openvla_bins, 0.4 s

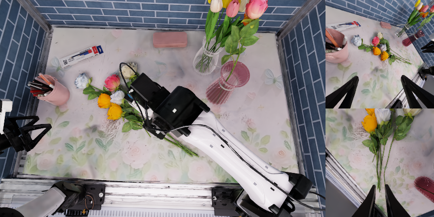R -14 37 555, -16 15 98, 54 -81 21, 20. L -389 47 557, 61 -41 68, 79 23 -57, 92. Camera 747, 1 -26 -96

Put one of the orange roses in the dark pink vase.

98 130 165 127 125 110 53 128 128 128 128 128 128 255
